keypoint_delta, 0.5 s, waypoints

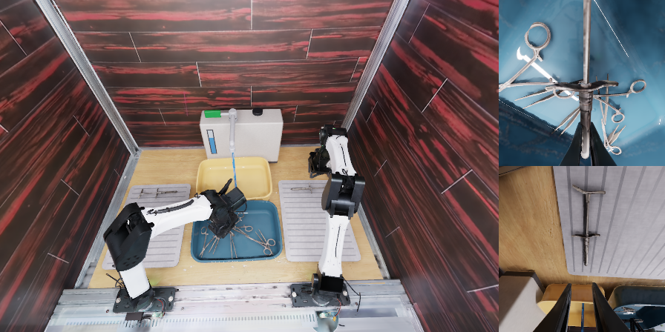R 275 768 586, -16 99 4, 1 5 -100, 27. L -92 824 347, 7 99 8, 64 -10 76, 10. Camera 894, 0 77 63, 100 0 0

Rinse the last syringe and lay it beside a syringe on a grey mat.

R499501501501500501501499492 L497460498494502491507500506
